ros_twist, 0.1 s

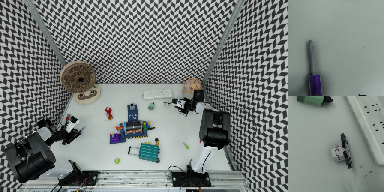R 442 -281 92, 53 54 -65, 85 -29 45, 22. L 248 382 60, 50 -35 -79, -56 -83 1, 31. Camera -114 -60 871, 64 1 -77, 1 -100 -1

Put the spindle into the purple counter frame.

right_twist: {linear: {x: 0.022, y: 0.001, z: -0.026}, angular: {x: -0.02, y: -0.20, z: 0.17}}
right_gripper: {position: 0.023}
left_twist: {linear: {x: -0.010, y: 0.030, z: -0.002}, angular: {x: 0.01, y: -0.05, z: 0.16}}
left_gripper: {position: 0.030}
